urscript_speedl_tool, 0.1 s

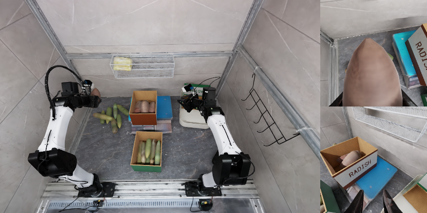R 117 590 530, -67 37 64, 69 -1 73, 30. L -409 600 543, 12 71 70, 99 0 -17, 61. Camera 913, -1 78 63, 100 2 0

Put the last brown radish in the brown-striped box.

speedl(in_tool([0.000, 0.000, 0.000, 0.00, 0.00, 0.00]), a=5) # right
rq_move(173) # right
speedl(in_tool([0.026, 0.106, 0.035, -0.01, 0.04, -0.05]), a=5) # left
rq_move(201) # left
